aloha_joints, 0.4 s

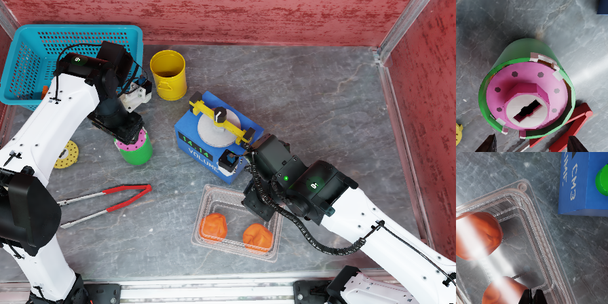R joints 43 77 66 -57 -6 -12, 209 -88 162, 21 31 -93, 83 -55 0, 0. L joints -15 112 102 -77 2 17, 365 200 133, 1 -4 -100, -54 -84 2, 48. Camera 13 2 851, 39 -6 -92, -2 -100 6
[-0.261, 1.956, 1.773, -1.346, 0.039, 0.300, 0.53, 0.755, 1.339, 1.147, -0.998, -0.097, -0.202, 0.00]

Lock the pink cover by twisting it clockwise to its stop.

[-0.260, 1.949, 1.804, -1.338, 0.027, 0.292, 0.53, 0.755, 1.339, 1.147, -0.998, -0.097, -0.202, 0.00]
